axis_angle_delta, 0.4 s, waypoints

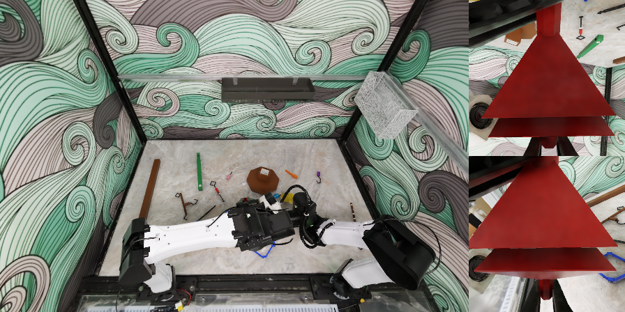R 165 5 159, -13 98 -12, 88 6 -47, 12. L 208 32 256, 86 6 -51, -15 98 -14, 17. Camera -135 75 876, 65 -1 -76, -1 -100 1

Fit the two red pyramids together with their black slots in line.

right position: -0.1 -0.1 -0.4; rotation: -0.76 0.63 0.15 0.7; gripper: 0.0
left position: 0.0 0.0 0.0; rotation: -0.96 0.26 -0.08 0.3; gripper: 0.0
